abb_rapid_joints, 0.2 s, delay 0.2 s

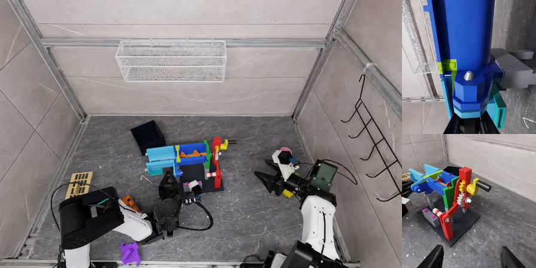R joints -30 65 39 -23 -71 -48, 287 -287 217, 65 72 -25, 74 -67 0, 60. L joints -64 111 35 70 -71 85, 302 47 136, 99 13 -4, -4 0 -100, 21. Camera -115 -77 873, 65 1 -76, 1 -100 0
T_ROB_R: MoveAbsJ [-29.8,65.0,38.8,-23.5,-71.0,-48.2], vmax, fine, tool0;
T_ROB_R: g_MoveTo 60.1;
T_ROB_L: MoveAbsJ [-64.1,111.5,35.0,70.2,-70.6,85.3], vmax, fine, tool0;
T_ROB_L: g_MoveTo 21.1;

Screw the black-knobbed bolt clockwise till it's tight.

T_ROB_R: g_MoveTo 60.2;
T_ROB_L: MoveAbsJ [-64.1,112.0,35.1,71.4,-70.8,85.5], vmax, fine, tool0;
T_ROB_L: g_MoveTo 44.2;
